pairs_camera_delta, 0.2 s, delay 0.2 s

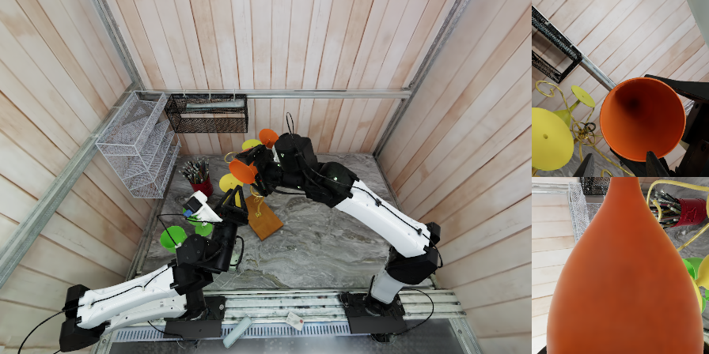R -56 -24 599, -78 -15 61, 32 75 58, 80. L -84 39 581, 15 -88 45, 63 -26 -73, 37. Camera 882, 0 -63 -78

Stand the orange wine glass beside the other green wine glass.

R: position x=+4 y=+5 z=-12 rotation rx=+0.8 ry=-0.1 rz=+1.2 grip=-10 | L: position x=-2 y=-3 z=-5 rotation rx=+0.7 ry=+0.4 rz=-0.1 grip=-1
